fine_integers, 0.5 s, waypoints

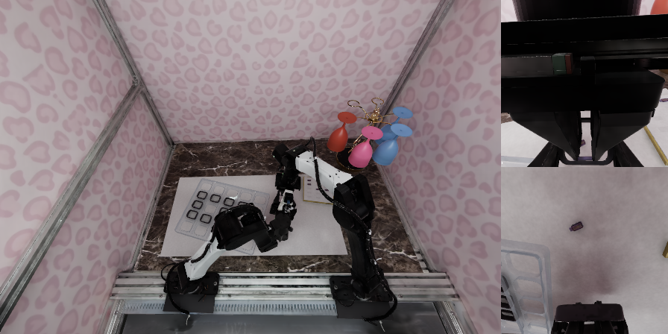R 351 -53 85, -6 11 -99, -13 -99 -11, 12. L 342 -52 87, 99 -13 -3, -14 -98 -14, 47. Camera -117 36 887, 60 6 -79, 4 -100 -5
35057,-5272,8525,-30244,1861,951,1234,34239,-5194,8653,-22343,3050,-21816,4746

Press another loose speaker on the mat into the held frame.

35254,-5421,8508,-30353,1981,727,0,34252,-5189,9135,-22319,2780,-22124,384
